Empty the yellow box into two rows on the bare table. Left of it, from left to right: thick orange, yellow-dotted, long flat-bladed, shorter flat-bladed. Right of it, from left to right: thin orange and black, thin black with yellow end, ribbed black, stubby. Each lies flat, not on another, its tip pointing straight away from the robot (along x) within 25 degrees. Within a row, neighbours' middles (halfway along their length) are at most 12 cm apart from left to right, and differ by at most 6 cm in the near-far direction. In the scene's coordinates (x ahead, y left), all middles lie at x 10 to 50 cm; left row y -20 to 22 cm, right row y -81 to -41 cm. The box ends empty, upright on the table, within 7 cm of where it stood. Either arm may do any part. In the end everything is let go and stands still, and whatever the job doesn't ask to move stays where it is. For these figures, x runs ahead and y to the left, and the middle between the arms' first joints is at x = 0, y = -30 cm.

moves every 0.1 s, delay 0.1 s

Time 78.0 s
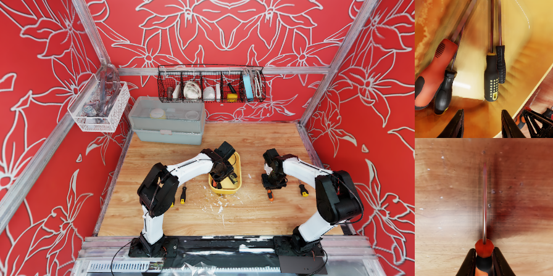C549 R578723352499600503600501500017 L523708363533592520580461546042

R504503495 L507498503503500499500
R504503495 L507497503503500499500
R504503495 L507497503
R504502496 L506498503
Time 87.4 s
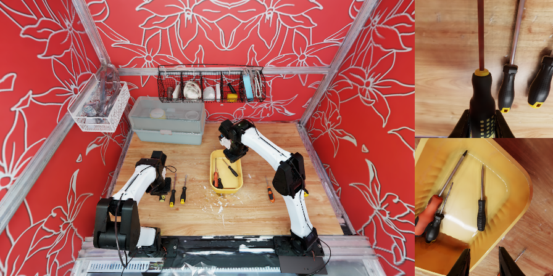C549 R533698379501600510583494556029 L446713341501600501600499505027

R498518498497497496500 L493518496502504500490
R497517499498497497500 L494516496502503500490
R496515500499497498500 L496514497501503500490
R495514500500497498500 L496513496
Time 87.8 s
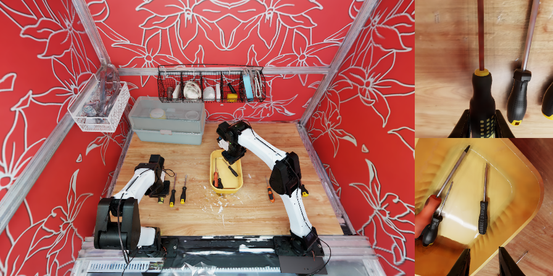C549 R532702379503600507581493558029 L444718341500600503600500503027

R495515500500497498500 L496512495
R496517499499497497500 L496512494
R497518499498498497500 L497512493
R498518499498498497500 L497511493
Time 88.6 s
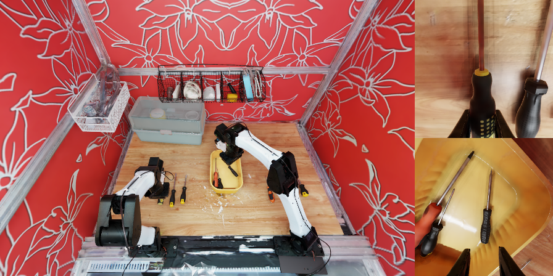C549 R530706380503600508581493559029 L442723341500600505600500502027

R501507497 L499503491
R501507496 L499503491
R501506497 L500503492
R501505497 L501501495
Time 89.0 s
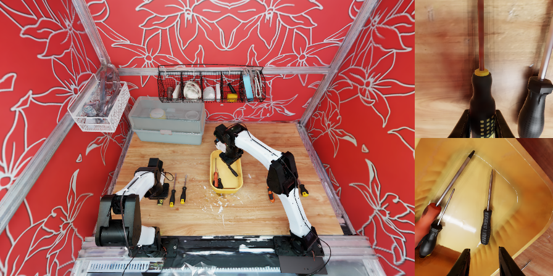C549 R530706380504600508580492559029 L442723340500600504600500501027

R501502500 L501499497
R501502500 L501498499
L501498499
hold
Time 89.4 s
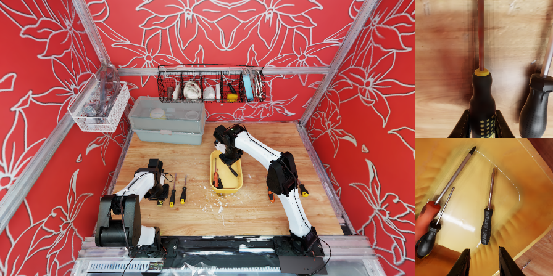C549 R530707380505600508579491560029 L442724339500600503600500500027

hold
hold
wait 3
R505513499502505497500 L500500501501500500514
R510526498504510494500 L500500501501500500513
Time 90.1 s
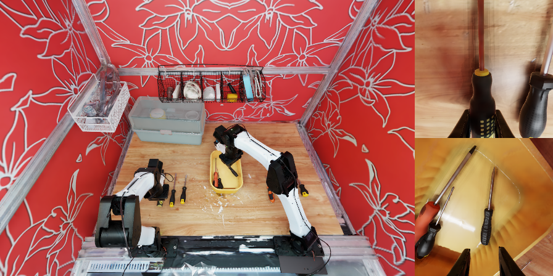C549 R530708380505600508579491560029 L442723339500600503600500500027

R511534499504509494500 L500487500501500500511
R506529504506507498500 L500475500
R499520511507504502500 L503461500502502501500
R498515512506503503500 L506456502505504503500
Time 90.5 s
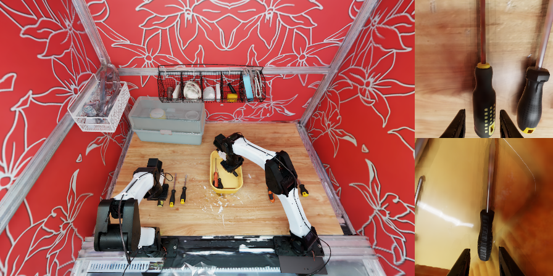C549 R534720377514599506582485556030 L442720339500600504600500500038

R497509511506503503500 L507461498504505503500
R498506509504503502500 L510472494503505504500
R499504505503502501500 L509480493502504505500
R500501505502502501500 L510485496502503505500
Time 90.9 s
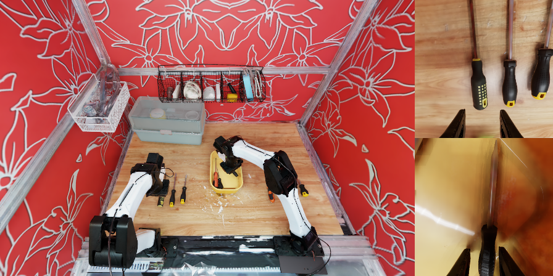C549 R533724379512599509582485555030 L445708339499599511600502494038

R501500503 L508486499503501504500
R502500502 L506487502504499503500
R502500502 L504488503504499503500
R502500502 L504488503504499503500
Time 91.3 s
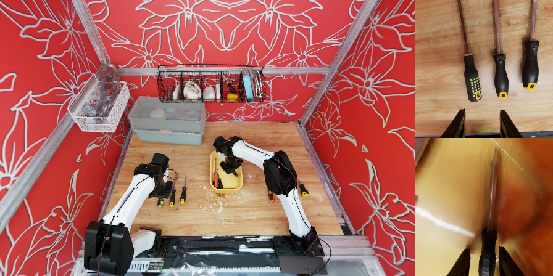C549 R533724380511599510582485555030 L448705337497599513599504489038

R502501501 L504488504504499503500
R502501501 L505488504504499503500
R502501501 L503490505504499502500
L501492505503498502500
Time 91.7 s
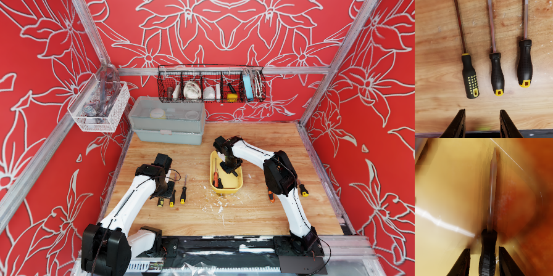C549 R533724380511599511583485554030 L450703337496599515599506487038

L499493505503498502500
L499494505502498502500
L500494506502498501500
L500494507503498501500
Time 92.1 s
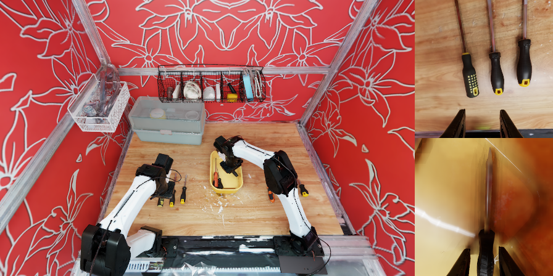C549 R533724380511599511583485554030 L450702337495599515599507488038

L500496506
L500499503
L500500502
hold
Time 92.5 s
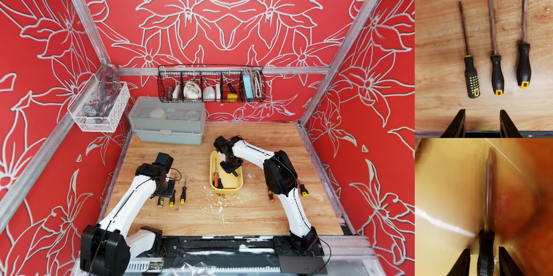C549 R533724380511599511583485554030 L450701338494598517599508489038

hold
hold
R500500500500500500470 L500500501499501500481
R500500500500500500470 L500500500500501500481
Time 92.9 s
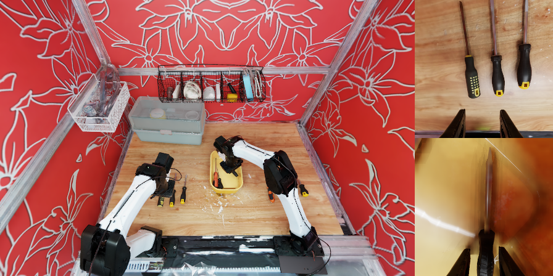C549 R533724380511599511583485554023 L450701338493598517599509490034

R499500500500500500484 L500500500500501500490
R500500500500500500484
R500500500500500500484
hold
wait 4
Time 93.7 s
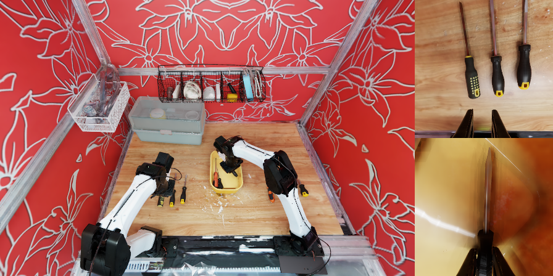C549 R533724380511599511583485554016 L450701338493598517599509490020

R497485501
R495470501
R494468502
R495460499
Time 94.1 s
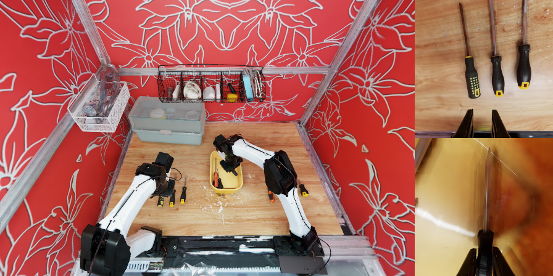C549 R533721381511599511583485553016 L450701338493598517599509489020

R499458495
R501454492
R511455488
R522460482497500498490
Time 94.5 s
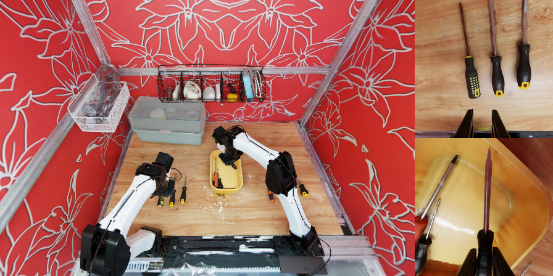C549 R531708383509599514584485553016 L450701338493598517599509489020

R528466478496500497490
R535467478499502500490 L510500506
R540471479501505502490 L519500514
R544479478501506503490 L527499521500499500500
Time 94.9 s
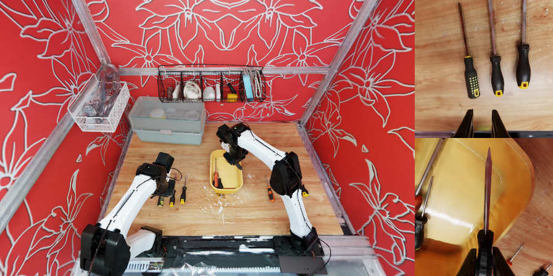C549 R539703377513599508585484551016 L451701338493598516599509487020

R540484483502508505490 L532494530502496499500
R537488485503509507490 L534491534503494499500
R535490485504509508490 L536491535503494499500
R534489484504509508490 L536493534503494500500
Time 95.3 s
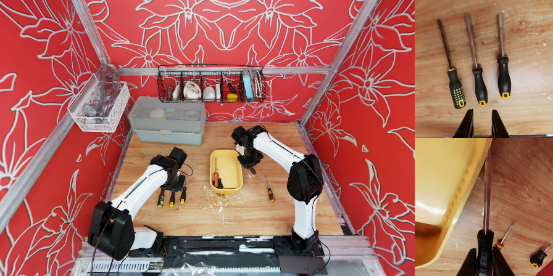C549 R555702370515599505589485543016 L462701345494599515599508485020

R533489485504509508490 L536494533503494500500
R532489486504509508490 L535494532502494500500
R533491485503509508490 L535494532502494500500
R534492484503509508490 L535494531502494500500
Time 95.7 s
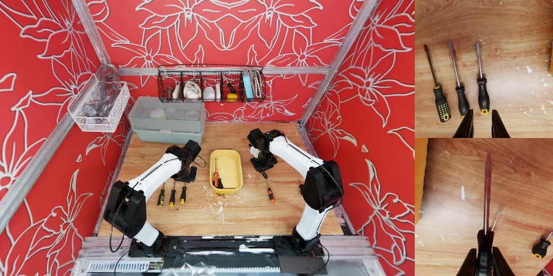C549 R569701365512599503594488531016 L474700355495599516599508487020

R534492483503509508490 L534495529501495501500
R533493483503508507490 L533496527500495502500
R533494483503507507490 L533497527500495502500
R533495484503507507490 L533498526499495502500
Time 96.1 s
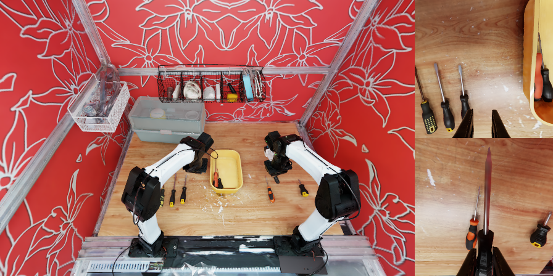C549 R583702359508600502598491517016 L487699365495598518599507488020

R532501484503507507490 L532498526499496502500
R530507485503506506490 L532499525499496502500
R528513485503506506490 L531499524499496503500
R524519489504503505490 L530502522499496502500
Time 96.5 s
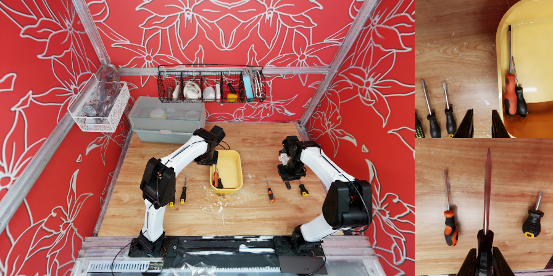C549 R596705352505600500600495504016 L499698375496598519599506489020

R522522492505501505490 L528504521500496502500
R517522496506499504490 L523506517500496502500
R511514501507498504490 L516506512500496502500
R506512505507497503490 L510512507499497502500
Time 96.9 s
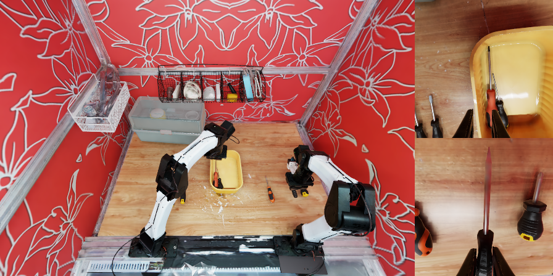C549 R605714347503600497600497497016 L509698383498598521599505491020

R502511508507496503490 L505517503498497503500
R500512506506496503490 L504520503498497503500
R500512505505497503490 L505520504499497503500
R499510505504497502490 L505517505500498502500
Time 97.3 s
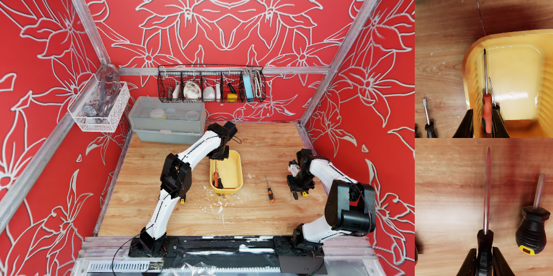C549 R607719347502600500600498498016 L511701383496598519599506491020

R499509504503497502490 L506514505
R498508504503497502490 L505513505
R499507503503498502490 L504515505499498502500
R499507502503498503490 L504517504499498503500
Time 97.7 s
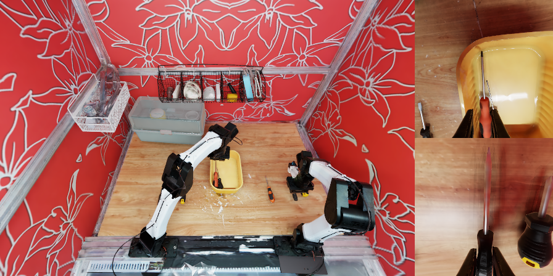C549 R608722347503600501600497499016 L512703384496598519599505491020

R499506502502498503490 L504516504499498503500
R498504502502498503490 L503511503500498502500
R496501503502497502490 L502506503
R496499502502497502490 L502504503
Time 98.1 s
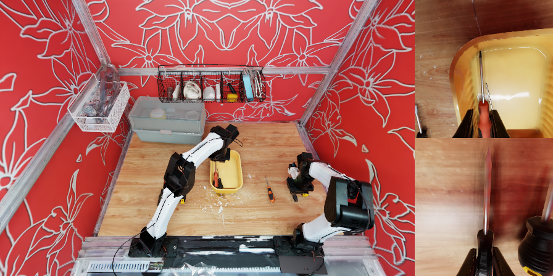C549 R609724347503600501600498498016 L513707384495598518599507491020

R496499502502498503490 L501504503
R496499502502498503490 L501504502
R495499501502498503490 L501504502
R496498501501498502490 L501504502
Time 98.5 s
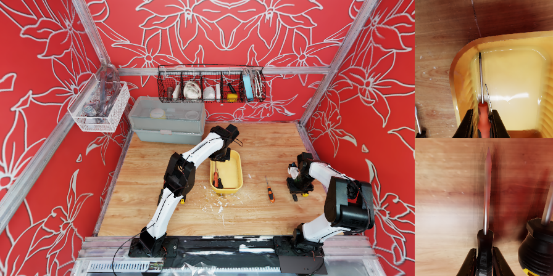C549 R608724347502600502600498499016 L513707385495598518599507492020

R497498501 L501503502
R498497501 L500502501
R499497501
R499497501
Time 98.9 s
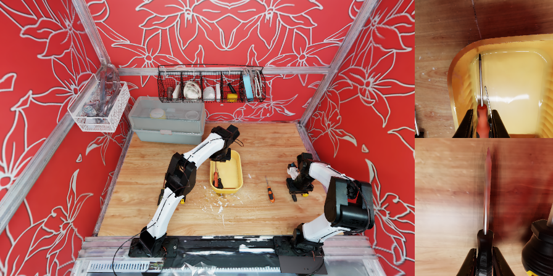C549 R608725347500600502600500500016 L513708385494598519599508493020

R500497501
R500498501
hold
hold
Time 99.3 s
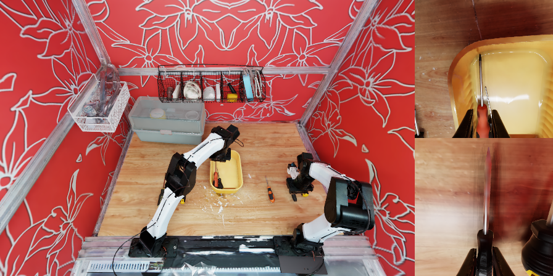C549 R608724347500600503600500500016 L513708385494598519599508493020

hold
R501499500500500500522 L498512503499498501500
R501499500500500500522 L497525507498495501500
R500486500500500500518 L496536509498496501500
R500472501 L496540509499497501500
R497460501501497501500 L495535508
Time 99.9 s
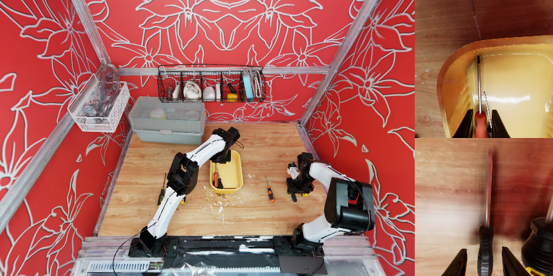C549 R608723347500600503600500500037 L514714386492598517599509495020

R494457499500495503500 L495528508
R490464493497493504500 L496523509
R492480490495495504500 L496516507
R488487489495495504500 L496512505
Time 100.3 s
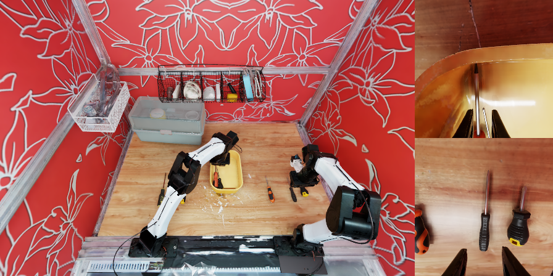C549 R607709349499600507600501504037 L513721387492598517599509495020

R485489490496494504500 L495509503
R484486494498494504500 L494509502
R486486497499494504500 L494509502
R488489498499496504500 L494509501
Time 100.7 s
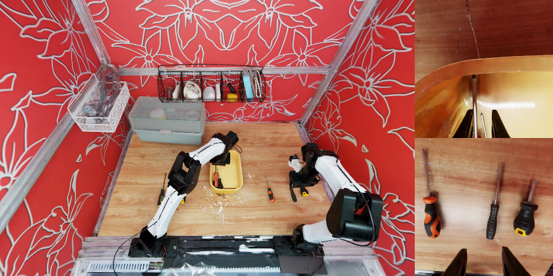C549 R604705347496600503600504509037 L514722388493598518600508496020

R490492497498496503500 L494508501
R490492498499496503500 L496505500
R490492498499496502500 L499502500
R490492499500496502500 L501501501
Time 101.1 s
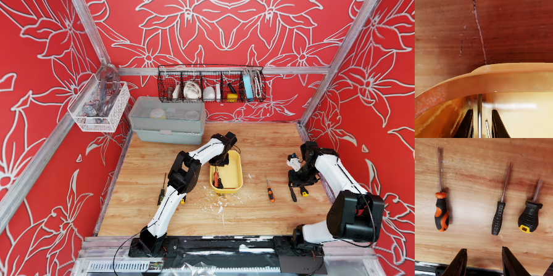C549 R601703346493600502599507512037 L512724388492598517600509497020

R492493499500497502500
R495495500
R497497500
R497498501 L501498500
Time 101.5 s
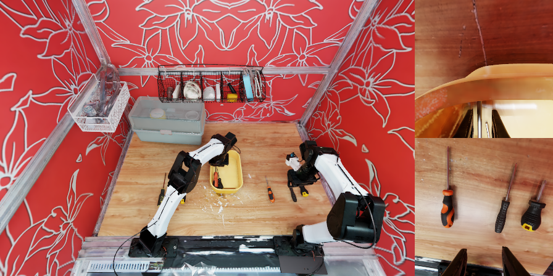C549 R600701346492600502599508514037 L512725388491598516600509497020

R497499501 L501498500
R498499502 L501498500
R498499502
L501498500
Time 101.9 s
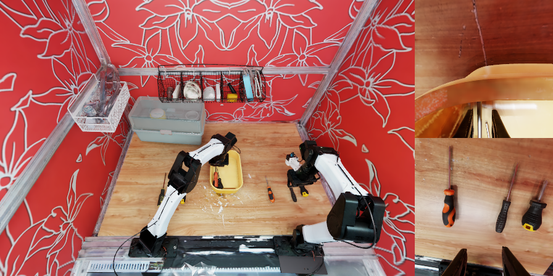C549 R599701346492600502599508514037 L512725388491598516600509497020

L501498501
hold
hold
hold
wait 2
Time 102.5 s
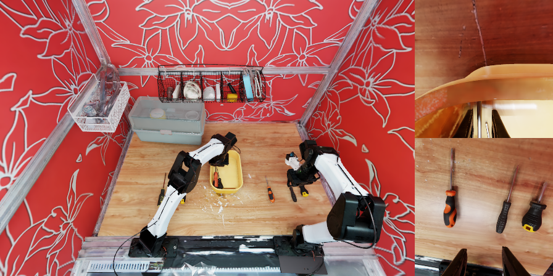C549 R599701346491600502599508515037 L512725389492598517600509497020

hold
hold
hold
hold
L500501499499500500481
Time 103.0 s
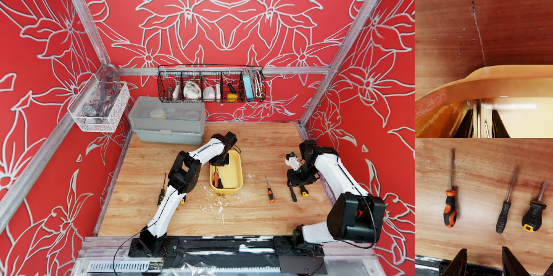C549 R599701346491600502599508515037 L512724389492598517600509497020

L500501499499500500481
L500501499500500500494
hold
hold
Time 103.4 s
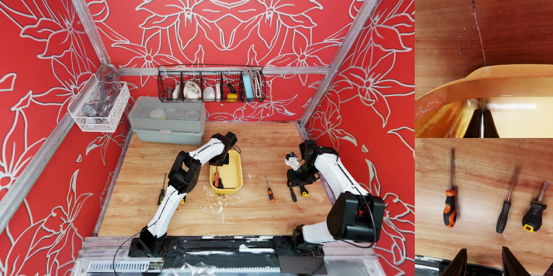C549 R599701346491600502599508515037 L512724389492598517600509497005

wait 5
L501486501501500499497
L503471503
L504469503
L504457504506500495497
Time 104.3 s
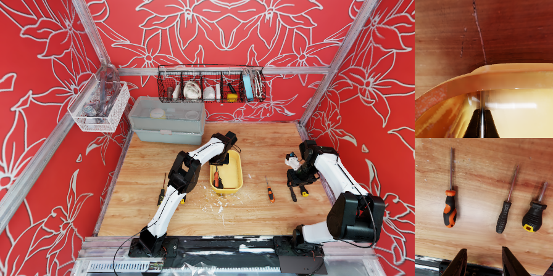C549 R599701346491600502599508515037 L513721389492598517600509497005

L501457500509500493497
L499453497511500492497
L500441502517500488497
L500436507522499485497
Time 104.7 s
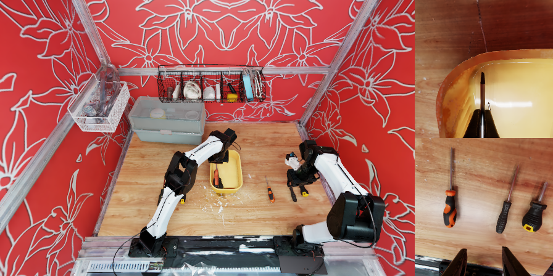C549 R599701346491600502599508515037 L512714388495598521600506497005

L491447504512499493497
L484458503500500500497
L477472499490500507497
L467485494483500511497
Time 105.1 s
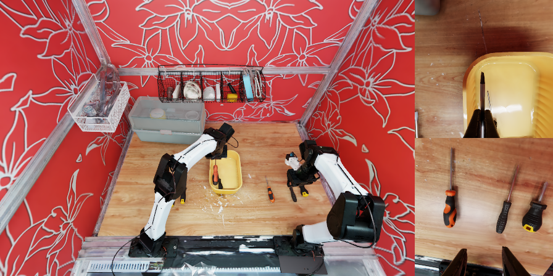C549 R599701346491600502599508515037 L510700388501595531600500497005

R488499502 L456500484483500510497
R476499504 L451506476486501507497
R467498506 L449504473490501503497
R463498507500504500500 L454490479497501498497
